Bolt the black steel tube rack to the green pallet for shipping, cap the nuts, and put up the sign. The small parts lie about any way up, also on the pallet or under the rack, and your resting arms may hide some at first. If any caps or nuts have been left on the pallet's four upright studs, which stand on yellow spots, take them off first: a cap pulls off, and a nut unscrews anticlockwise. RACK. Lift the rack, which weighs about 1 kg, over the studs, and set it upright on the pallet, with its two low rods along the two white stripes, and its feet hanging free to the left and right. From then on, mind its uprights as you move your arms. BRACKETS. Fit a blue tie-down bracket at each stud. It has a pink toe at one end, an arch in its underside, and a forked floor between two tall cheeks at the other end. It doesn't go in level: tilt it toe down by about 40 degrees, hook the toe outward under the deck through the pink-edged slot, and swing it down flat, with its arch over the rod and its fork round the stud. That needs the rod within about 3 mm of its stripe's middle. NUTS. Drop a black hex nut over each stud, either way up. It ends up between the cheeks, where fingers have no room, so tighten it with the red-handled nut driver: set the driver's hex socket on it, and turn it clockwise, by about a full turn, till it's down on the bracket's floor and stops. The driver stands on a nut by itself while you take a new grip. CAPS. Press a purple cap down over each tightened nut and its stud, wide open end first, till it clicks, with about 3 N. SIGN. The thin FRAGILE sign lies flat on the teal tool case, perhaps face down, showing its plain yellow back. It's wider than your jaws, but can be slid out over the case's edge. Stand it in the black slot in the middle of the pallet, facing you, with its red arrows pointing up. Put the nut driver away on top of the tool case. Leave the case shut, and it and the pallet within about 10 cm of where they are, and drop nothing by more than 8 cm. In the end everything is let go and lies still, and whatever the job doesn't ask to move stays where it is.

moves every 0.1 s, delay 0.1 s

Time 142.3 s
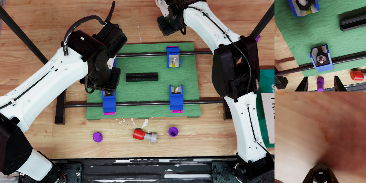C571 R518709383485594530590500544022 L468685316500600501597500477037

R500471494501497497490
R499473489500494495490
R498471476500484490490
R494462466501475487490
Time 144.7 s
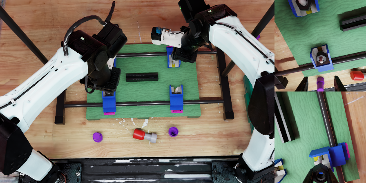C571 R523691345468594507524501597021 L468685316500600502597500477037

R501496499
R501498499
hold
hold
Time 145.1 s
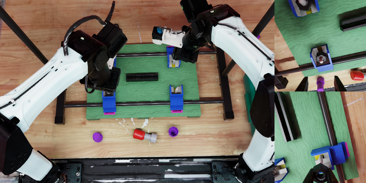C571 R523690344466594508524500597021 L468685316500600502597500477037

hold
R500503501
R500504501
R500507501
R500509501500500501490
R500510501
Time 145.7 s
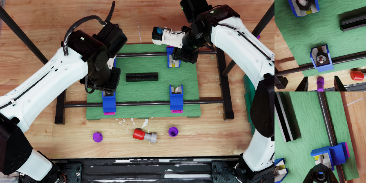C571 R523691344466594508524500597021 L468685316500600502597500477037

R500510502
R499509503
R498510503
R499511502
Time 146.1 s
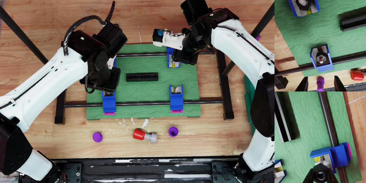C571 R523693344466594509525500597021 L468685316500600502597500477037

R499511501
R499509501
R499507501
R499506501
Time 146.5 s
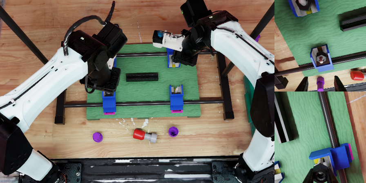C571 R523694344465593509524500597021 L468685316500600502597500477037

R500505500
R500505500
R500505500
R500505500
R500505500
R500505500
R500505500
R500505500
R500504500
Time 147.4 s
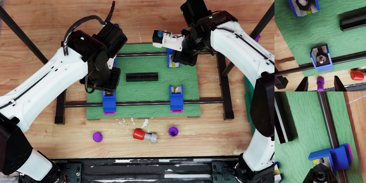C571 R523695345465593509524500597021 L468685316500600502597500477037

hold
hold
hold
hold
R500499500500500499517 L500501509502497501508
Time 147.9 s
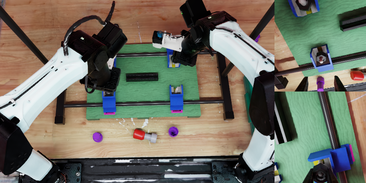C571 R523696345466593508524500597021 L468685316500600502597500477037

R500499500500500499517 L500501518504495502508
R500499500500500499513 L502501544510488504505
L505499567516483504500
R504490497499500499500 L506498587522478503500
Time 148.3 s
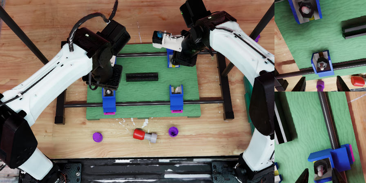C571 R523696345466593508524500597037 L470687324496600506598505483045

R507480493498500499500 L503498595525475503500
R508470496 L503498599527473501500
R509462500502500500500 L504497600529473500500
R507468500 L504499599529474497500
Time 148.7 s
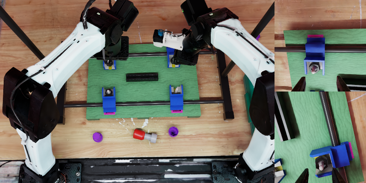C571 R524691345466594507524501597037 L473689352489596526599509508045

R505477497 L503501598529475495500
R504484495 L499510581524480496500
R502486497 L494518564518484497500
R502485499 L491521540511490498500
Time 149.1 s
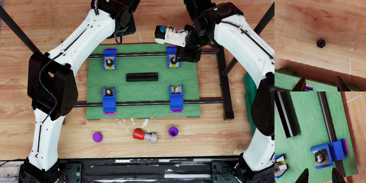C571 R525689344467594507524502597037 L474696376485589543596503528045

R501485499 L491520528507493499500
R501486500 L492508519506496499500
R501490501 L493502514505497500500
R501495501 L493500510503497500500
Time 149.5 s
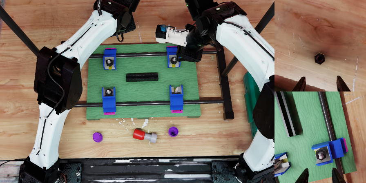C571 R525686344466594509524500597037 L474701381484587546595501531045

L493500508502497501500
R500502500 L493501507502497501500
R500502500 L493500507502498501500
R500502501 L494498506
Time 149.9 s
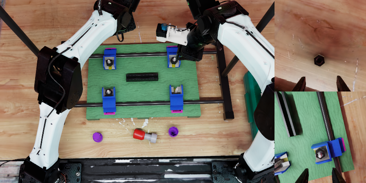C571 R525685344466593509524499597037 L473701381483587546595501532045

L496497506
L498498504
L501498502
L502499501
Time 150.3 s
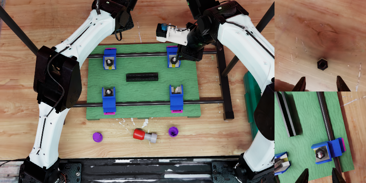C571 R525685344466593509524499597037 L471701383482586547594501533045

hold
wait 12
R507501494502501494500 L500506501500495499500
R514500489504501488500 L499512503500489499500
R525493468508500480500 L498520506500489499500
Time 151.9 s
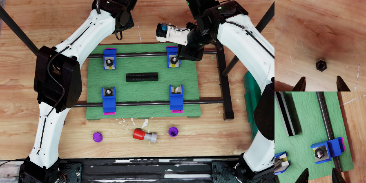C571 R527686344469595510525498597037 L472701384482586548593499536045

R533483448512500476500 L495526506499490500500
R541472432515502481500 L493525503498493501500
R548467428516506489500 L494520503499495501500
R563473435513516497500 L494509503500497501500
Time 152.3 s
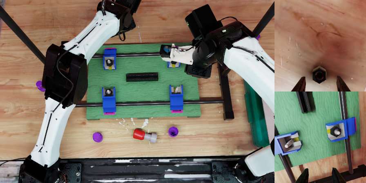C571 R537680325486597521521482596037 L472710385479587545591501542045

R571481442511524503500 L495501503
R577489454508537508500 L495497503
R578494461506544512500 L495497503
R574498471502549513500 L495498502
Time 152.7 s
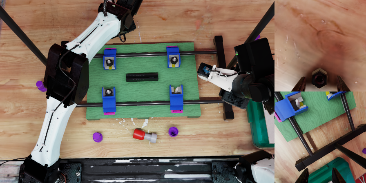C571 R563673309491592538553472580037 L472711386478587545591501542045

R567501478499550514500 L495498502
R554507493491541513500 L495498502501498500465
R545512505485532512500 L496499501501498500465
R533515525480515509500 L497499501501499500481
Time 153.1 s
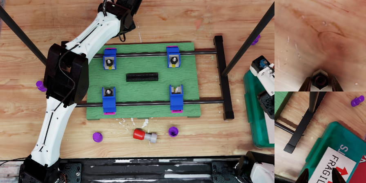C571 R586673306501594534588483544037 L471711386478586545590501543021

R527515539479502505500 L499499500500499500489
R516516549480487500500 L500500499500500500489
R510515552481478496500 L500500498500500500489
R503512540486478494500 L498492496498500501490
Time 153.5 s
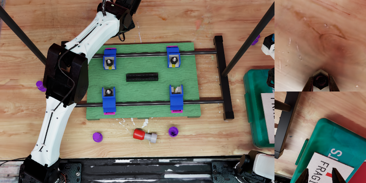C571 R594680323497599510587498549037 L471711387477586546590500544021

R499509526490481495500 L497484493497500501490
R498503506494489496500 L500472488496501502490
R499498498496493497500 L503461486496501502490
R498498494497496498500 L520456470496504502490
